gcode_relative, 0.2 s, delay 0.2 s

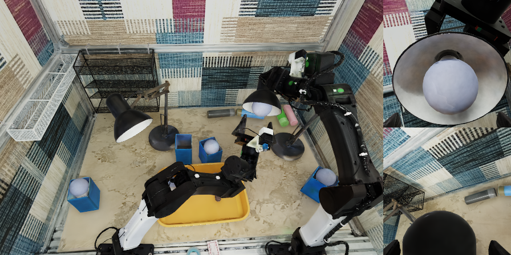R 450 -196 415, 79 41 -46, 7 -80 -59, 79. L 333 -147 338, 84 -27 47, -17 -95 -25, 86. Camera -163 71 886, 65 0 -76, 1 -100 0

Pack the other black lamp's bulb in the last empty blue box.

T1 G91 G1 X-0.3 Y-0.1 Z-0.4 A0.0 B0.0 C0.0 S79.9
T2 G91 G1 X11.1 Y-5.9 Z7.8 A-0.3 B-0.5 C0.1 S85.7
